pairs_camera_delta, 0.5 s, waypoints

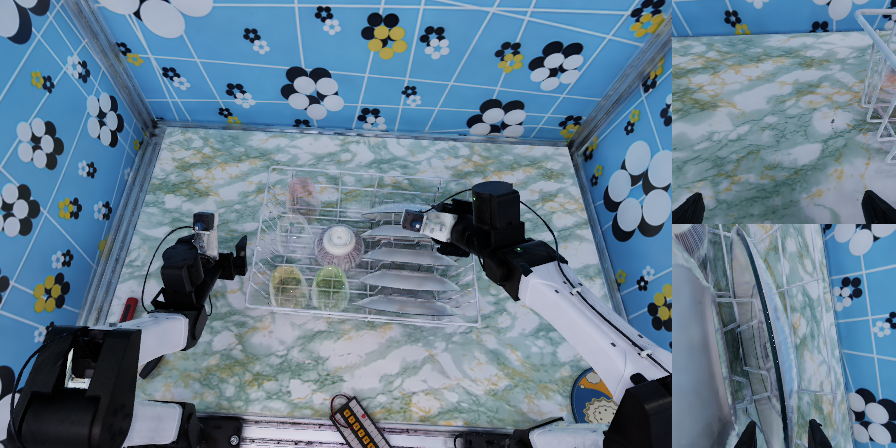R 196 -16 797, -33 -30 90, 21 -95 -23, 28. L -242 31 863, 11 -58 81, 99 11 -5, 92. Camera 865, 1 -47 -88

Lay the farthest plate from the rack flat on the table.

R: position x=-5 y=-15 z=+6 rotation rx=+1.5 ry=-0.7 rz=+1.2 grip=+1 | L: position x=+0 y=+0 z=+0
